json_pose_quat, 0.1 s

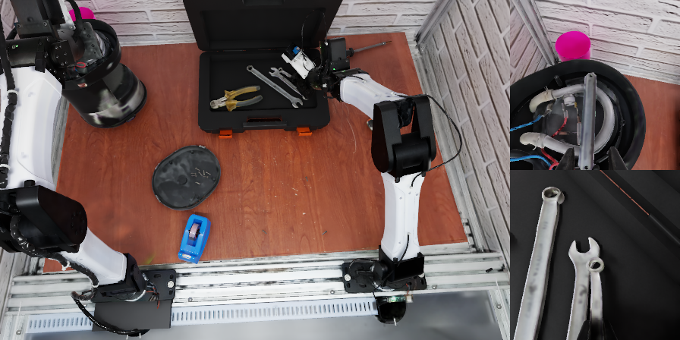R 578 -132 45, 56 48 -68, 75 -64 16, 8. L 500 375 301, 74 20 -64, 26 -97 0, 24. Camera -21 19 856, 35 -2 -94, -4 -100 1
{"right": {"position": [0.578, -0.132, 0.045], "rotation": [0.098, -0.820, -0.410, -0.388], "gripper": 0.008}, "left": {"position": [0.500, 0.375, 0.301], "rotation": [0.056, -0.899, -0.116, -0.418], "gripper": 0.024}}

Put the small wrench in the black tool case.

{"right": {"position": [0.592, -0.136, 0.043], "rotation": [0.080, -0.815, -0.394, -0.417], "gripper": 0.000}}
